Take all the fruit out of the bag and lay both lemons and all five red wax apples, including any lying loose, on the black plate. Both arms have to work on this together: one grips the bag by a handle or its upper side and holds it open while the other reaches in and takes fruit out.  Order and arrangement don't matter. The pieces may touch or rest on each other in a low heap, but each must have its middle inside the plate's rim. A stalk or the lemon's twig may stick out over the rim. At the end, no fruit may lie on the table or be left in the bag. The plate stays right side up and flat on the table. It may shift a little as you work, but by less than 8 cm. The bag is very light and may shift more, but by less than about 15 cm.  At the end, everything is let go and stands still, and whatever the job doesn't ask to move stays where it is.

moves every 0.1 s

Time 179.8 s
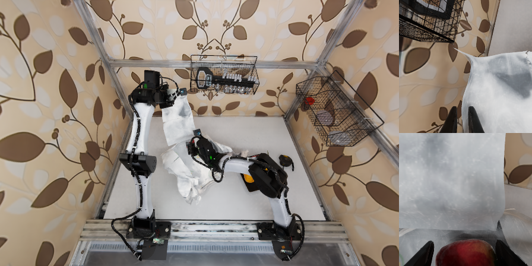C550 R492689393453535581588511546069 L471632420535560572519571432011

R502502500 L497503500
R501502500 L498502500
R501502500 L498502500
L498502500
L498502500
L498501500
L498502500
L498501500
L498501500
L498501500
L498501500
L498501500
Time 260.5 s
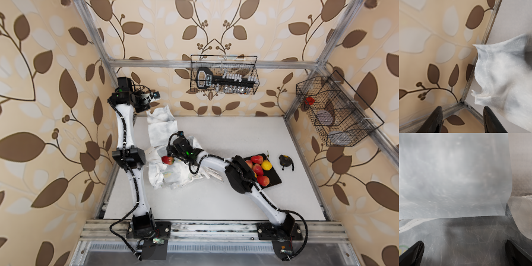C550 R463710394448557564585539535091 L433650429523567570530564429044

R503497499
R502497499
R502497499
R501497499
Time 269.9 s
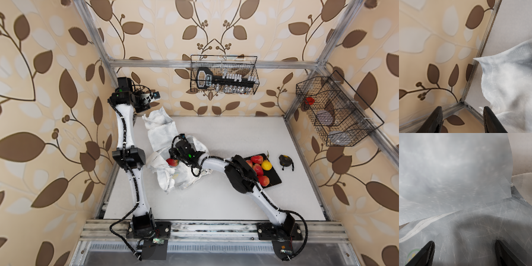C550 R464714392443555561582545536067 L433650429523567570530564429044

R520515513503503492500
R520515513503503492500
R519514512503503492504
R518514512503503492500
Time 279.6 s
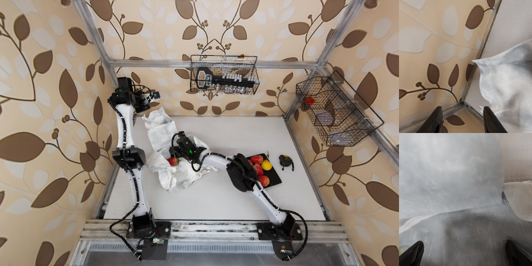C550 R467714394446561558584534542092 L433650429523567570530564429044

R496484502504500502500
R494484501504500503500
R493484501504499503500
R493484501504499504500
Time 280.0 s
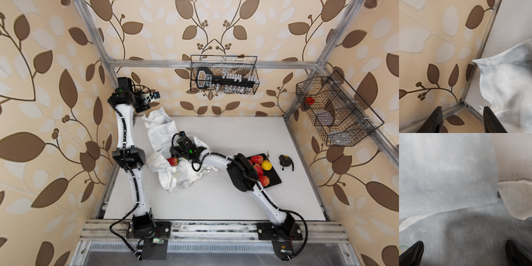C550 R468714395447562558585534541092 L433650429523567570530564429044

R494484503504499504500
R494485503503500504500
R495485503503500504500
R495486503503500504500
R495487503503500503500
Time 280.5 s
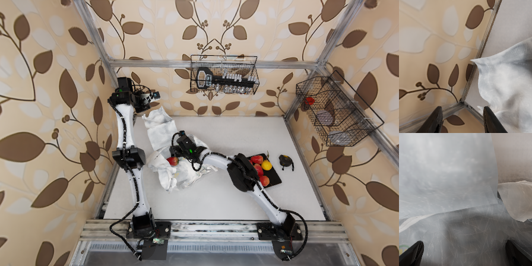C550 R468712395447561559585534541092 L433650429523567570530564429044

R496490502503500503500
R497495502
R498498500
R499501499
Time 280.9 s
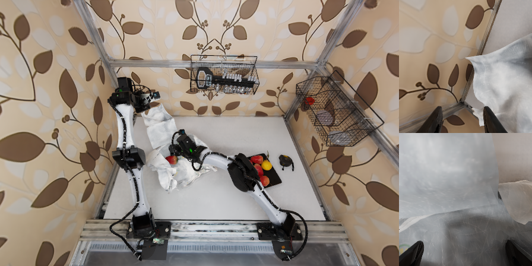C550 R466709396445558561584535542092 L433650429523567570530564429044

R499502499
R500503499
R500503498
R500503498
R500503499
R500503499
R500503499
R500503498
R504503497499502499500 L500500500500500500505
R508503496499505499500 L499500500500500500505
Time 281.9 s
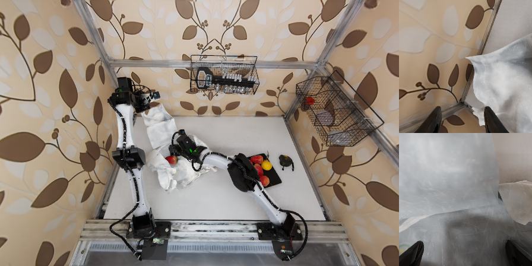C550 R467710395446558561584535541092 L433650429523567570530564429047

R512503495499508499500
R513499496500510500500
R513496498500511502500 L502501498498497492500
R514495499501512502500 L504502496497494485500
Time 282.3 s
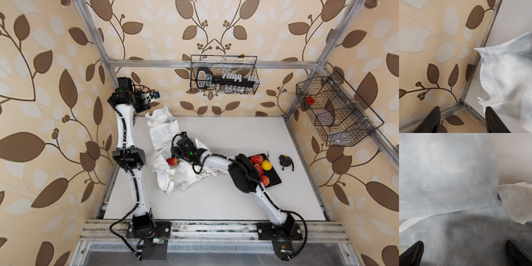C550 R470711393451560564587533536092 L433650429523567570531563429049

R514497499501512502500 L507503492494489471500
R515498499501512502500 L509502489493484460500
R514499498500512502500 L510486487496480453508
R515499498500513502500 L511458496505477452508
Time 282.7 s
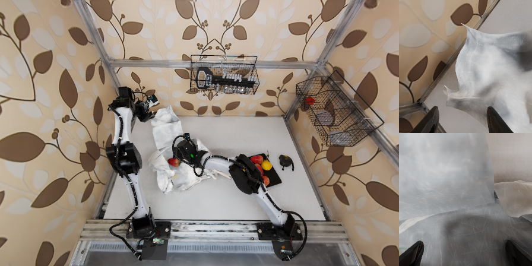C550 R474711392458559569591533526092 L434663424536570561563530429054

R515498498500513501500 L513453498506477450509
R516498497500513501500 L515460496503478448505
R512499498500510501500 L514468496500478447507
R509500500500507500500 L512471496499479446505
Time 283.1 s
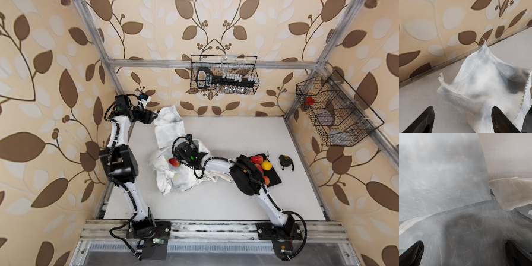C550 R477710391464558573592534518092 L437662421547556568584495446062

R506501501500504500500 L509472497498480446506
R506502501 L507471497497482446500
R505502501 L504474498496485447500
R505502501 L502479498494488447500
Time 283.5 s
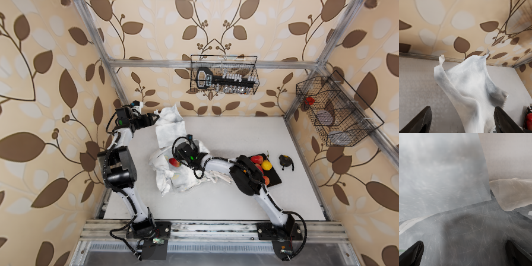C550 R478710391466558574593534516092 L439669419556537575574438475068

R503500501 L500486497493491447500
R503500501 L498490497492493447500
R502500501 L497496497491495449500
L497503498490497450500
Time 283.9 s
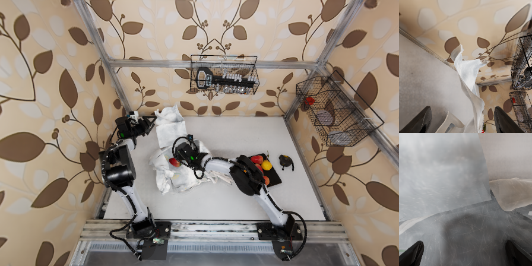C550 R478710391467558574593534515092 L438674417561517578534406494068

L498501498493498459500
L498494498496499468500
L499484499501500481500
L498482499504500490500
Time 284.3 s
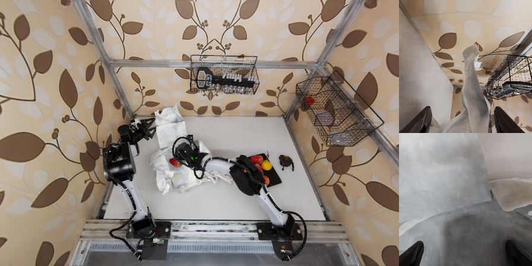C550 R479711391467558574593534515092 L438677417562505578503400504068

L498485499505500496500
L498490499504500499500
L498494499503500500500
L498496499
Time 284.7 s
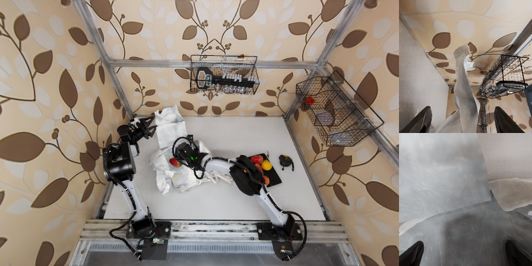C550 R479711391467558574593534515092 L438674417562501578500400502068

L498497499
hold
hold
hold
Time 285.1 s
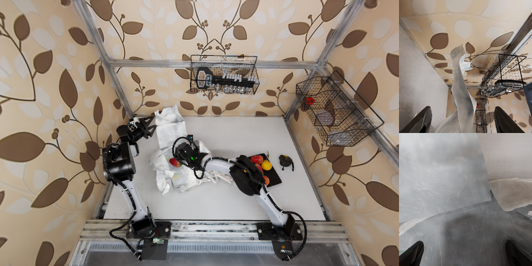C550 R479711391467558574593534515092 L438673417562500578500400500068

hold
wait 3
L500502508500500500492
L500502516500500500492
L502501522500500500486
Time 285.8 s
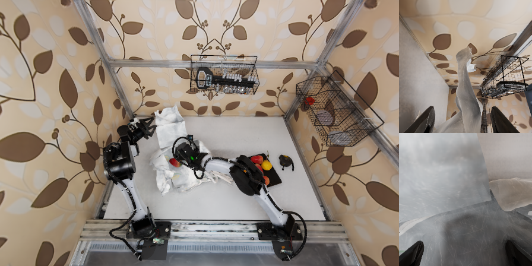C550 R479711391467558574593534515092 L437676418562501578500400501059

L504495526501499501490
L509493524501499501486
L513495523501499501491
L513498522500499500488
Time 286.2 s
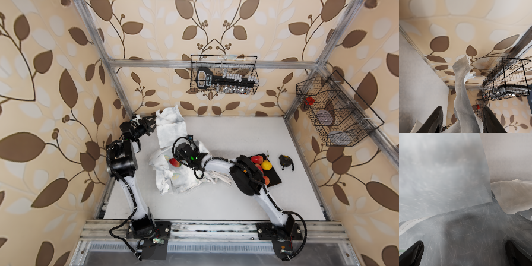C550 R479711391467558574593534515092 L439675424564500577500400500043

L511499522500498500493
L507498516500498500480
L504497511500498500483
L502497507499498500491
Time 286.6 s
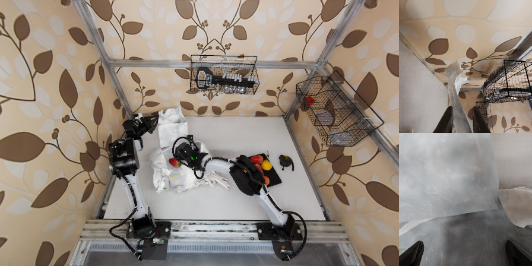C550 R479711391467558574593534515092 L442676427563500578500400499020

L502498506
L502498506
L503498506
L502498505500499500489
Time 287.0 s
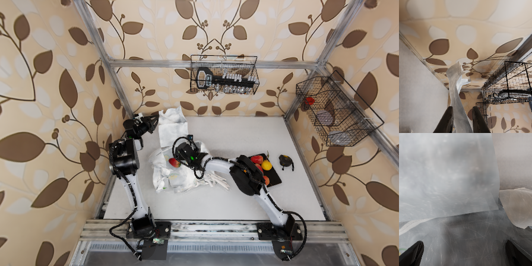C550 R479711391467558574593534515092 L442676428563501578500400501020

L502498503500499500489
L500499502500499500494
hold
hold
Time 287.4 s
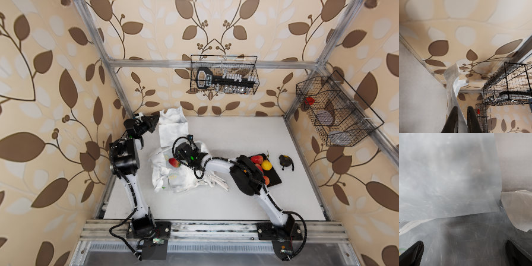C550 R479711391467558574593534515092 L442675429562501579500400501009

hold
L500499499501501501491
L500499499501501501491
hold
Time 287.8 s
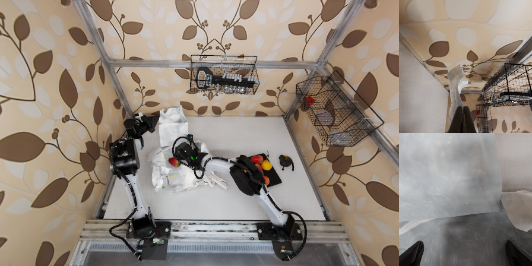C550 R478710391467558574593534515092 L442675429561501579500400501000

hold
hold
R501502499
R501502499
R501502499
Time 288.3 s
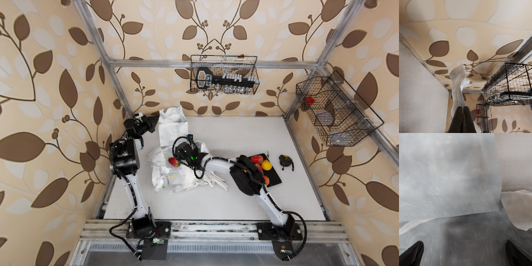C550 R478710391466558575593534515092 L442675429562501579501400501000

R501502499
R501502499
R501502499
R501502499
R501502499
R501502499
R501502499
R501502499
R501502499
R501502499
R501502499
R501502499
R501502500
R501502500 L498498498498500504514
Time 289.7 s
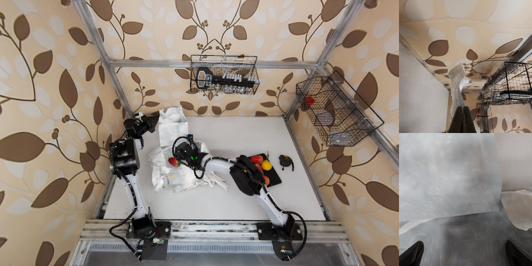C550 R478710391466558575593534515092 L442675429562501578501400500001

R501502499 L496497496497501509509
R501502499 L495495492495503514515
R501502499 L494488489495504517508
L494482487495504518514
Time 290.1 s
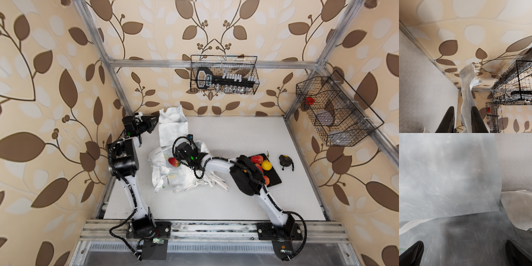C550 R478710391467558575593534515092 L441676429563512577513401504019

L495482487495504519509
L499490487493505519510
L501498487491505519506
L502502488490504519507
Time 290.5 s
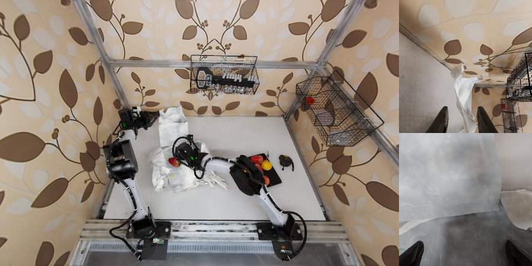C550 R478710391467558574593534515092 L440672428563526573532405505032

L503502488490503519500
L504500489491503520506
L506500489491503520500
L508502490490503520505
